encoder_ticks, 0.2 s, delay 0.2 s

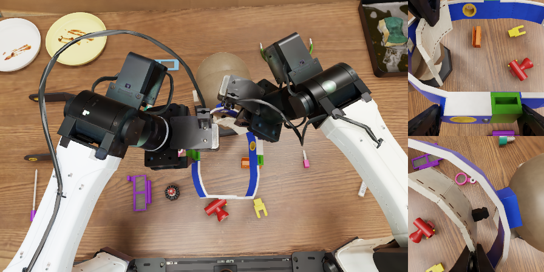R joints 26 91 92 -70 -26 -41, 287 -30 246, 11 53 -84, 96 -29 -6, 4. L joints -23 82 93 -83 24 65, 232 73 281, 9 -49 -87, -99 3 -11, 60. Camera 36 34 888, 33 1 -94, -3 -100 -3
2344,3083,3092,1247,1754,1582,4,1781,2983,3105,1101,2323,2784,60

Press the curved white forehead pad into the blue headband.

2333,3092,3104,1246,1745,1572,0,1781,2983,3105,1101,2323,2784,19
